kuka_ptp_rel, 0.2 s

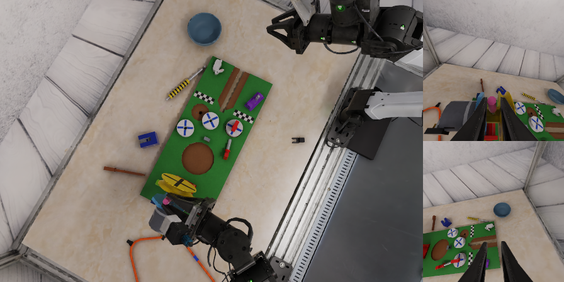R joints -1 63 62 -33 0 11, 344 -309 281, 83 -1 -55, -12 -98 -16, 24. L joints -32 70 44 10 -29 -20, 372 168 260, 97 -4 -23, 1 -98 21, 21. Camera 318 72 845, 6 -12 -99, -89 -46 0

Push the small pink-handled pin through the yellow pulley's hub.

R: GRIP(23.5)
L: PTP_REL {A1 1.01, A2 -0.23, A3 4.47, A4 -9.18, A5 2.49, A6 -0.92}
L: GRIP(19.8)
